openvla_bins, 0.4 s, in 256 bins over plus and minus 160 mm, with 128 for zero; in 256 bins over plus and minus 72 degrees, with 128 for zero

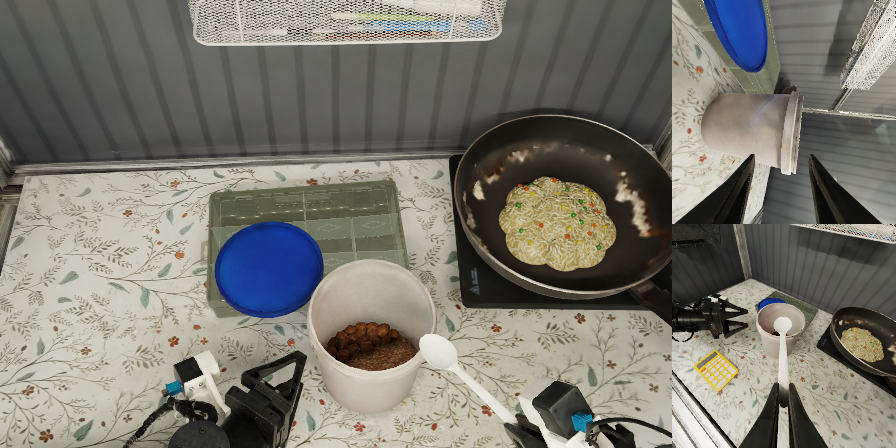R 174 194 635, -49 -34 80, 80 -54 26, 10. L -50 180 798, 53 -56 63, 11 -69 -71, 56. Camera 921, -1 -56 -83

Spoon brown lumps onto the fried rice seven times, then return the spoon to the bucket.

128 128 128 128 128 128 0 112 112 141 126 143 150 151
